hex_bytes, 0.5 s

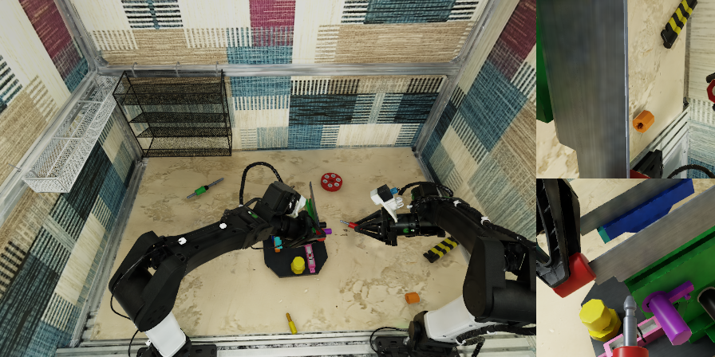R 241 699 428, -94 32 14, 26 37 89, 14. L 127 704 404, 82 56 8, 57 -82 -4, 23. Camera 872, -1 76 65, 100 1 0

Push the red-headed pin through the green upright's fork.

800800800800800800FFF8127AC81F7E78587F2E75
